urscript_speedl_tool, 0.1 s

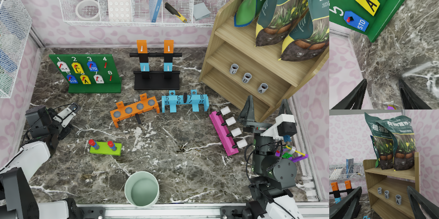R 287 570 276, 9 -34 94, 99 11 -6, 94. L -404 837 333, -18 73 66, 64 60 -49, 62. Camera 896, 0 91 40, 100 -1 0

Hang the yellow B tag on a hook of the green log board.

speedl(in_tool([0.000, 0.000, 0.000, 0.00, 0.00, 0.00]), a=5) # right
rq_move(0) # right
speedl(in_tool([-0.161, 0.005, -0.052, -0.66, -0.46, -0.87]), a=5) # left
rq_move(92) # left
